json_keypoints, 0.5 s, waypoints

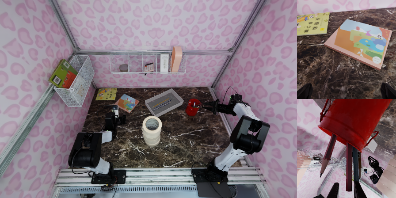R 400 -333 170, 51 77 -39, -82 29 -50, 20. L 398 292 74, 89 -1 -46, -4 -100 -6, 92. Camera -106 63 879, 63 0 -78, -1 -100 -1
{"right": {"points": [338.8, -425.0, 217.3, 416.3, -338.9, 180.3, 383.7, -327.5, 160.1]}, "left": {"points": [291.8, 293.5, 129.2, 395.9, 236.2, 70.5, 400.6, 348.1, 76.9]}}

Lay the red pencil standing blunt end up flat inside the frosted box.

{"right": {"points": [342.1, -425.3, 207.1, 413.7, -338.5, 163.3, 392.5, -331.1, 150.9]}, "left": {"points": [291.9, 293.4, 129.3, 396.0, 236.2, 70.7, 400.7, 348.1, 77.1]}}
